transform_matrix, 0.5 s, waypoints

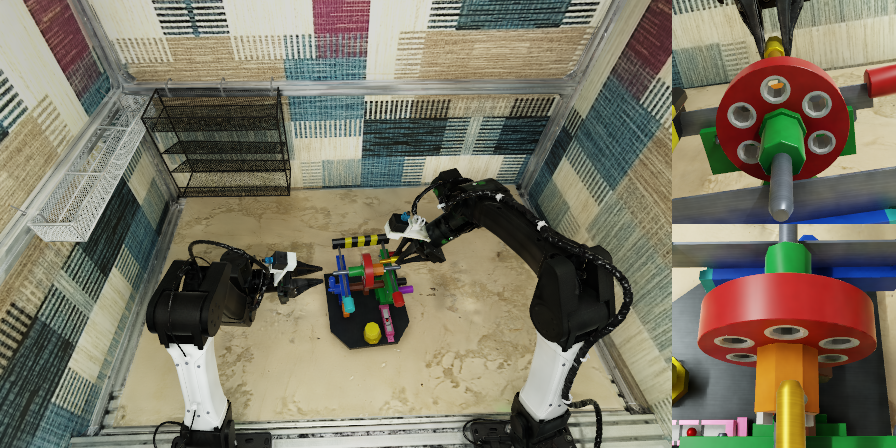R 343 -85 182, -7 71 -70, 100 8 -1, 15. L 326 106 145, 7 -100 0, -98 -7 -17, 26. Camera -147 70 872, 65 -2 -76, -4 -100 -1
right matrix: -0.047 0.997 -0.068 0.343 0.703 0.081 0.706 -0.085 0.709 -0.015 -0.705 0.182; gripper: 0.015
left matrix: -0.167 -0.984 0.069 0.326 -0.010 -0.069 -0.998 0.106 0.986 -0.167 0.002 0.145; gripper: 0.026

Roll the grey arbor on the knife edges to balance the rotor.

right matrix: -0.044 0.997 -0.067 0.342 0.710 0.078 0.699 -0.084 0.702 -0.017 -0.712 0.180; gripper: 0.000
left matrix: -0.174 -0.982 0.074 0.330 -0.009 -0.073 -0.997 0.087 0.985 -0.175 0.004 0.145
